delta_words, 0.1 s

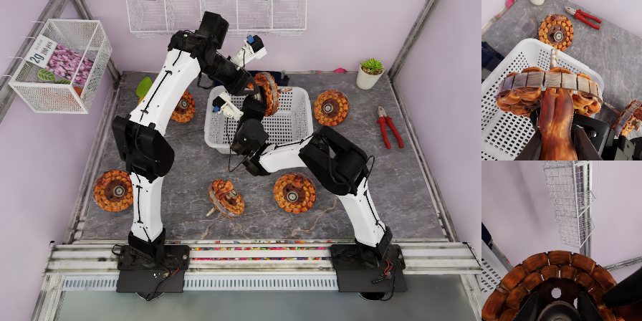R 40 642 615, 27 -14 95, 19 -96 -20, 31. L 23 594 594, 70 70 15, 40 -21 -89, 25. Camera 872, -1 86 51, 100 2 0

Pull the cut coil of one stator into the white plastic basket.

R right 0 tipaway 0 close 30 L left 4 up 1 near 1 tipaway 0 close 7
